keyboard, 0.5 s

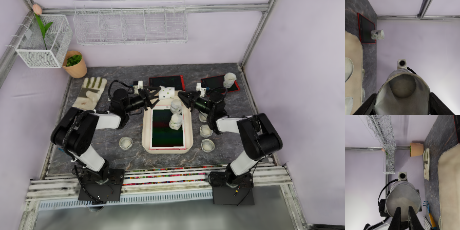R 55 704 518, -86 1 52, 0 100 -2, 12. L -50 703 522, 88 1 48, 0 -100 2, 61. Camera 916, 2 87 50, 100 -2 0

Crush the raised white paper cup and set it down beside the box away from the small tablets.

R> a19 s7 x1 L> d18 f1 s8 x4
